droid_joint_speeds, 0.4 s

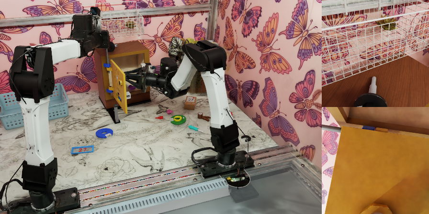R joints 17 113 51 68 -46 88, 423 -47 211, 44 89 9, 14 3 -99, 22. L joints -30 104 93 3 0 0, 497 18 367, 86 -50 -14, -50 -87 0, 13. Camera -685 148 715, 82 -26 -51, -30 -95 0

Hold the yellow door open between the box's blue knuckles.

[0.00, 0.00, 0.00, 0.00, 0.00, 0.00, 1.00, 0.00, 0.00, -0.10, 0.10, 0.00, 0.00, 0.93]
